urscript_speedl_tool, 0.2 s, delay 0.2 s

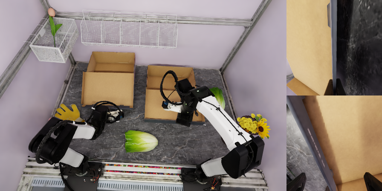R 220 730 363, 4 99 15, 28 -16 95, 91. L -207 860 470, 1 54 84, -1 84 -54, 5. Camera 908, 2 83 55, 100 -2 0

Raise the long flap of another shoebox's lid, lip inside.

speedl(in_tool([-0.073, 0.084, 0.001, -0.03, -0.10, 0.45]), a=5) # right
rq_move(1) # right
speedl(in_tool([-0.002, -0.011, -0.002, -0.49, -0.02, -0.01]), a=5) # left
rq_move(255) # left
